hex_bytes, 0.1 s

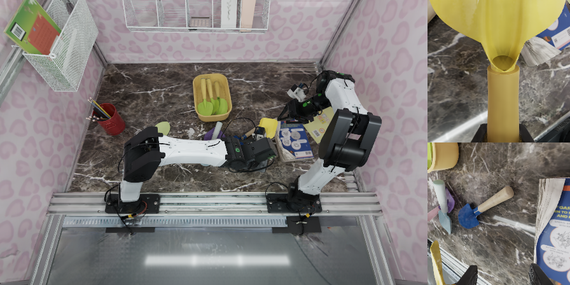R 273 741 480, -56 83 6, 83 55 5, 46. L 168 778 325, 47 82 32, 86 -33 -40, 24. Camera 877, -1 89 46, 100 1 0

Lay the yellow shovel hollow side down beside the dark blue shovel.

8007FB80080480580681F7DF83F83E85778276FFFF
